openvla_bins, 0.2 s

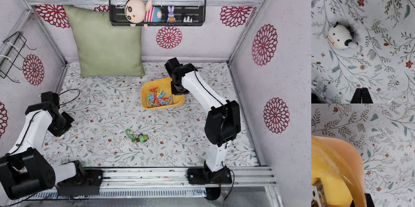R 145 -66 884, 25 17 95, 97 -11 -24, 4. L -435 125 832, -14 41 90, 59 -69 41, 0. Camera 890, 1 -51 -86

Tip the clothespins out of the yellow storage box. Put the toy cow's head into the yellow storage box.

136 110 117 140 140 110 0 125 127 130 125 153 170 120
